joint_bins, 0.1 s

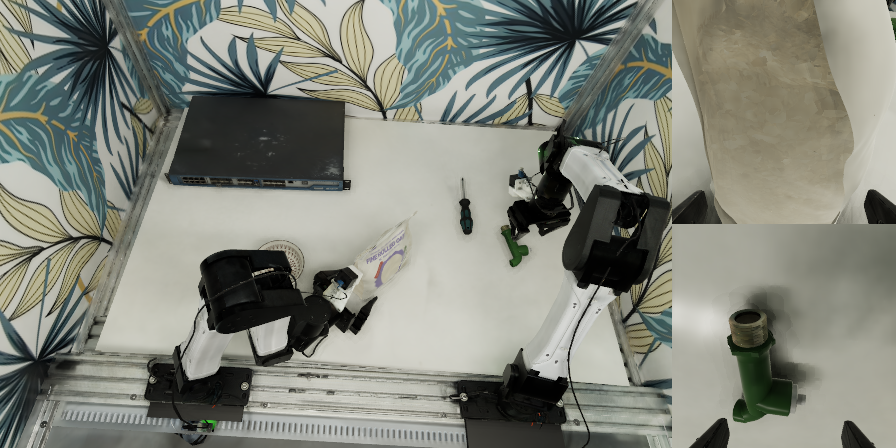R joints -12 119 93 -71 5 -26, 356 -389 60, -14 -6 -99, 26 -97 2, 64. L joints -65 116 15 82 -23 -6, 213 2 34, 72 -62 -31, -66 -75 -1, 92. Camera -131 46 869, 52 1 -86, 5 -100 2

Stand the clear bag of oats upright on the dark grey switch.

128 129 135 121 128 128 177 128 126 128 125 128 127 252
